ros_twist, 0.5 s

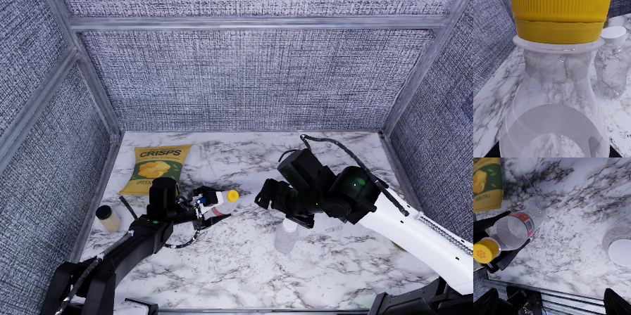R 223 -32 269, 36 41 -84, -16 -85 -49, 92. L 292 105 165, 37 -88 -31, -90 -25 -35, 63. Camera -129 61 878, 64 0 -77, 0 -100 -1

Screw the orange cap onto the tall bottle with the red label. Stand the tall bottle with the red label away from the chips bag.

right_twist: {linear: {x: -0.029, y: -0.075, z: -0.073}, angular: {x: -0.17, y: -0.46, z: 0.49}}
right_gripper: {position: 0.092}
left_twist: {linear: {x: -0.031, y: 0.009, z: -0.008}, angular: {x: -0.16, y: 0.15, z: -0.08}}
left_gripper: {position: 0.061}
